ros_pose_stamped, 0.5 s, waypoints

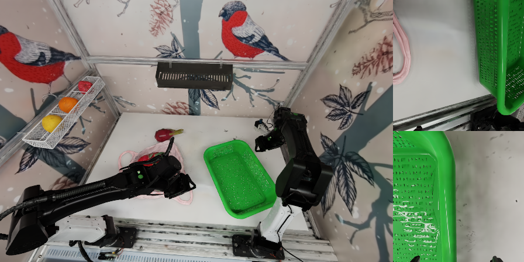R 388 -356 165, 15 14 -98, 38 -92 -8, 51. L 172 -10 160, 17 -59 -79, 16 -77 61, 57. Camera -55 -59 814, 64 4 -77, 6 -100 0
right_pose: {position: {x: 0.3882, y: -0.3561, z: 0.1651}, orientation: {x: -0.977, y: -0.188, z: -0.085, w: 0.055}}
right_gripper: {position: 0.0511}
left_pose: {position: {x: 0.1719, y: -0.0097, z: 0.1596}, orientation: {x: 0.940, y: 0.102, z: 0.057, w: 0.320}}
left_gripper: {position: 0.0565}

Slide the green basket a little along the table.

right_pose: {position: {x: 0.3784, y: -0.3523, z: 0.1632}, orientation: {x: -0.977, y: -0.188, z: -0.064, w: 0.076}}
right_gripper: {position: 0.0496}
left_pose: {position: {x: 0.1673, y: -0.0111, z: 0.1508}, orientation: {x: 0.943, y: 0.105, z: 0.037, w: 0.315}}
left_gripper: {position: 0.0560}
